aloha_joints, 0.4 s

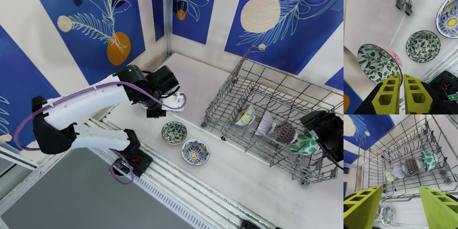R joints 15 62 72 -52 0 40, 299 -226 293, 71 19 -68, -22 -86 -46, 70. L joints -28 52 56 -73 -11 33, 176 249 189, 40 1 -92, -78 -53 -35, 4. Camera -129 6 708, 49 31 -82, 54 -84 0
[-0.494, 0.899, 0.976, -1.280, -0.199, 0.572, 0.04, 0.267, 1.088, 1.253, -0.912, 0.001, 0.694, 0.76]

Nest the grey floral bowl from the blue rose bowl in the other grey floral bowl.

[-0.952, 0.930, 1.047, -1.407, -0.382, 0.169, 0.00, 0.267, 1.088, 1.253, -0.912, 0.001, 0.694, 0.76]
